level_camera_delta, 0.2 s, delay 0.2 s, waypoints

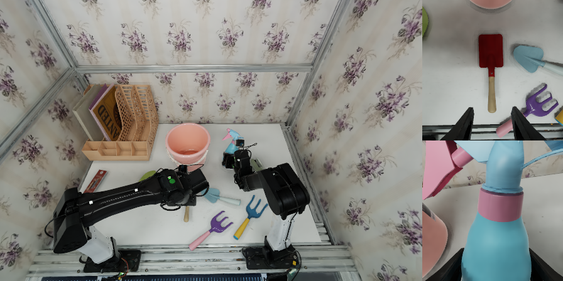R 111 789 582, -17 43 89, 98 19 10, 72. L -101 730 319, 0 94 33, 100 -1 2, 47. Camera 875, 0 76 65, 100 -1 0

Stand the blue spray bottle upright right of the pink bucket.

R497479538545498484459 L500500501500501501501
